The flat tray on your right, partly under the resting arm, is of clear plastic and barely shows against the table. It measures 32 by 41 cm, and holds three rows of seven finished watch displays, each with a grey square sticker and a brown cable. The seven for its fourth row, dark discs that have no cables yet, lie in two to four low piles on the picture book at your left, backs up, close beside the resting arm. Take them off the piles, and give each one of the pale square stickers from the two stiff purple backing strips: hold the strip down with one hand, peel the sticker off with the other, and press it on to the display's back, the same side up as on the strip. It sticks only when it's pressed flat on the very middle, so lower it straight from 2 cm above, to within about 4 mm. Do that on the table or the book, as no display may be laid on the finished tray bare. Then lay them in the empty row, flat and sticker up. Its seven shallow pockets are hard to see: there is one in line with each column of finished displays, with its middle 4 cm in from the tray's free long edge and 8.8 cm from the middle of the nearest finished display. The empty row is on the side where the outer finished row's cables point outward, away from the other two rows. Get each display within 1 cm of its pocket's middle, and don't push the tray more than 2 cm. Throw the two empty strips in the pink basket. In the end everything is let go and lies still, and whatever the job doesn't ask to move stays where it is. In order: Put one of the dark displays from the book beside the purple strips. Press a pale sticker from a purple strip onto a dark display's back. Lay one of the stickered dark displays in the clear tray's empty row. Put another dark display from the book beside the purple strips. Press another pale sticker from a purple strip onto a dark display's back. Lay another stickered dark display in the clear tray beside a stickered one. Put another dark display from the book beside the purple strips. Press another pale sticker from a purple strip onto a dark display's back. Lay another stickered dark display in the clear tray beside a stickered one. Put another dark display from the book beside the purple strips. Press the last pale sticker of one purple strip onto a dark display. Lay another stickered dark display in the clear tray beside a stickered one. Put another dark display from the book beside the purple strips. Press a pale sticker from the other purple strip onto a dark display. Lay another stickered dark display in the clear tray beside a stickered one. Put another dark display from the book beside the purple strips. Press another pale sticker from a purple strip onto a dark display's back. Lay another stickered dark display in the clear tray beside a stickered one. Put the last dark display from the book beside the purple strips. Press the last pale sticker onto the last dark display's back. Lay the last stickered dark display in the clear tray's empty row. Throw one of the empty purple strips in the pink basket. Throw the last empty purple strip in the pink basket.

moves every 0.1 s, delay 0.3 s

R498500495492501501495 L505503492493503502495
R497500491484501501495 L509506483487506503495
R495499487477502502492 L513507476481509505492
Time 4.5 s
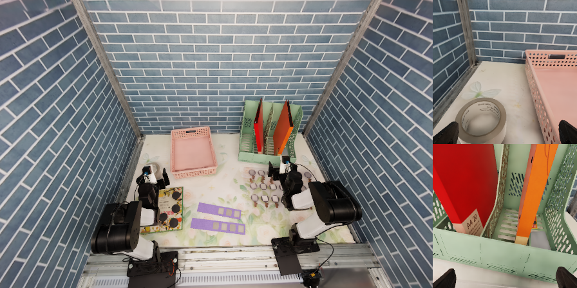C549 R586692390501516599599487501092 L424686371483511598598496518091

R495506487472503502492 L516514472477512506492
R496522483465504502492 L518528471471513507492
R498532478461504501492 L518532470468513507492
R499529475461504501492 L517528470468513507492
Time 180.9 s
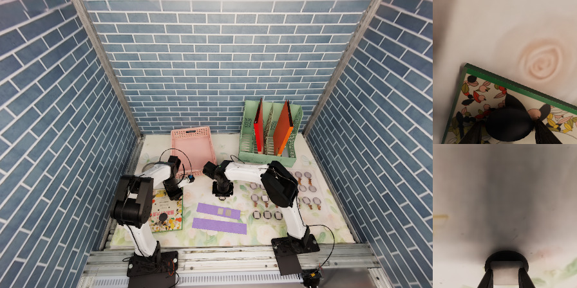C549 R510720351502600501600498497023 L449719353501600499554499416049

R501502499
R501504499499500499500
R502506499
R501507499498500498500
R501506499 L500500500500500500495
R501506498 L500500500500500500495
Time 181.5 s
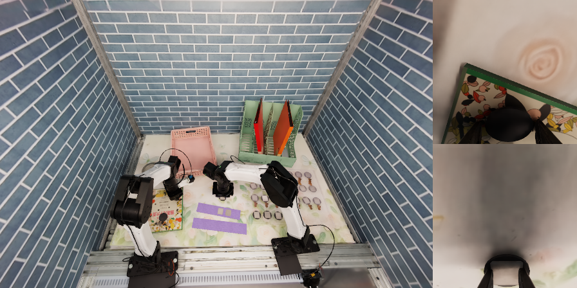C549 R510721350503600500600497497023 L449719353501600499554499416049

R501506499 L500500500500500500492
R501506499 L500500500500500500492
R501506499 L500500500500500500492
R501506498 L500500500500500500492
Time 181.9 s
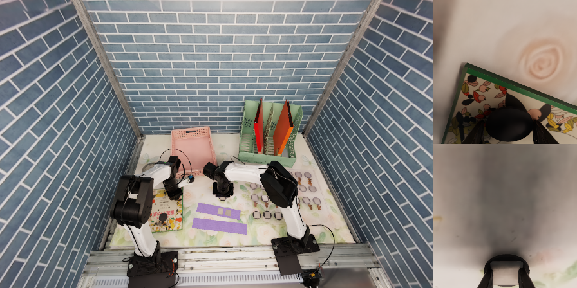C549 R511721350503600500600497497023 L449719353501600499554499416043

R501506499 L500500500500500500492
R501506498 L500500500500500500495
R501505499 L500500500500500500506
R501506498
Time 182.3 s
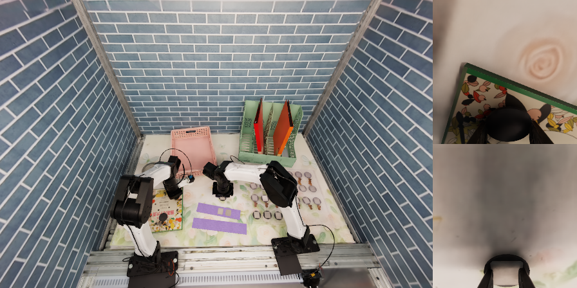C549 R511721350503600500600497497023 L449719353501600499554499416038

R501506499
R501502499 L500497500
R500499499 L500493500
R500492499500500500500 L500483500
R499485499 L500473500
R499478500501500502500 L500467502
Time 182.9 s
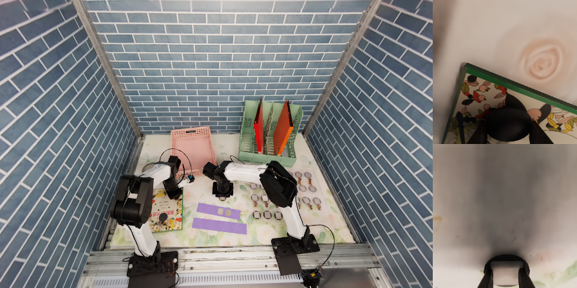C549 R511721350503600500600497497023 L449719353501600499554499416038

R498471501 L500464503
R497472502502500503500 L500471501
R495474503502500504500 L500480499
R496478502502500504500 L500486499
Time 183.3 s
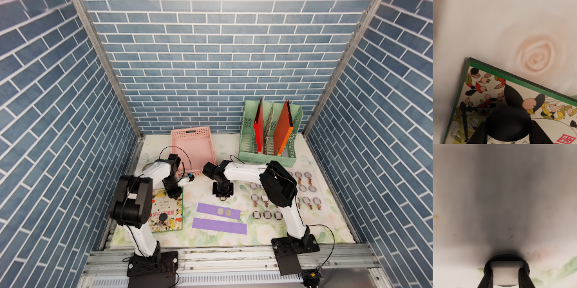C549 R511721350505600499600495497023 L449715353501600497554497416038

R496478502502500504500 L500488500
R495478503503499504500 L501488502
R495478503503499505500 L501488503503500499500
R495480503503500505500 L501489504503500499500
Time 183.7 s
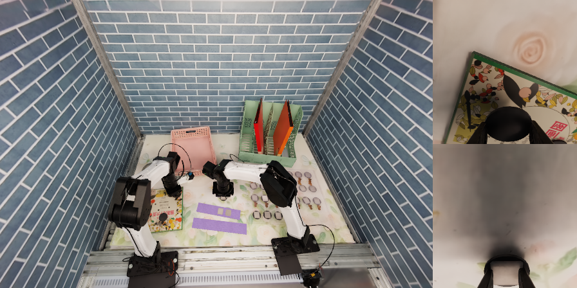C549 R511720350506600498600494497023 L449712352501600497554497416038

R496485502502500503500 L500492504
R497493501 L501497502
hold
R502504499
